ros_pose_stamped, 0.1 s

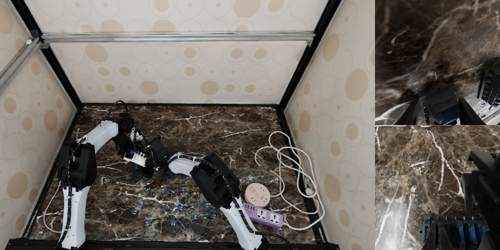R 352 149 49, 10 77 -62, 99 -15 -2, 4. L 413 148 25, -16 -36 -92, -13 -91 38, 49. Camera -100 -74 929, 62 -1 -79, -2 -100 -1
right_pose: {position: {x: 0.3519, y: 0.1494, z: 0.0492}, orientation: {x: -0.687, y: -0.584, z: -0.322, w: 0.289}}
right_gripper: {position: 0.0042}
left_pose: {position: {x: 0.4131, y: 0.1485, z: 0.0250}, orientation: {x: 0.976, y: -0.082, z: -0.069, w: 0.191}}
left_gripper: {position: 0.0489}

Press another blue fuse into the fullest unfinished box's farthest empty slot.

right_pose: {position: {x: 0.3426, y: 0.1376, z: 0.0234}, orientation: {x: -0.710, y: -0.585, z: -0.280, w: 0.274}}
right_gripper: {position: 0.0000}
left_pose: {position: {x: 0.4132, y: 0.1484, z: 0.0251}, orientation: {x: 0.976, y: -0.082, z: -0.068, w: 0.191}}
left_gripper: {position: 0.0428}
